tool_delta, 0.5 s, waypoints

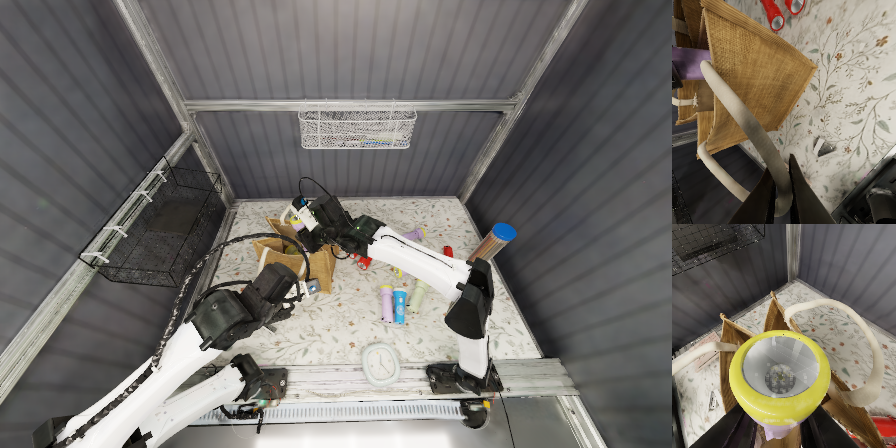R -103 542 404, -65 61 46, 63 9 77, 35. L -146 580 236, 6 82 57, 30 53 -79, 10. Camera 796, 0 78 63, 100 0 0

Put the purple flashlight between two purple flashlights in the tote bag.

R506495503500503495465 L500500500500500500490
